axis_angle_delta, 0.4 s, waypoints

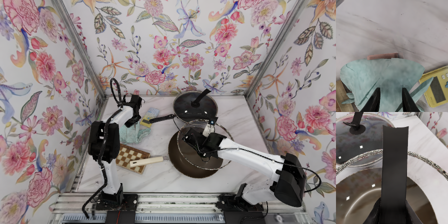R 273 -151 187, 71 -31 -63, -38 -92 3, 33. L 433 299 92, 31 33 -89, 72 -69 -1, 33. Camera -129 43 885, 63 1 -77, 1 -100 -1

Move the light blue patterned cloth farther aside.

right position: -0.1 0.0 -0.1; rotation: -0.38 -0.87 0.31 0.1; gripper: 0.0
left position: 0.4 0.0 -2.0; rotation: -0.59 0.70 -0.41 1.7; gripper: 0.0
